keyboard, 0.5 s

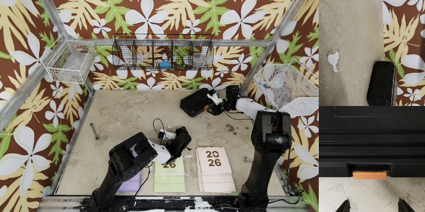R 339 733 563, -31 83 46, 83 1 56, 56. L 140 730 413, 34 36 87, 11 -93 34, 12. Camera 795, 0 78 63, 100 0 0

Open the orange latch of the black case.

R> a13 f9 w17
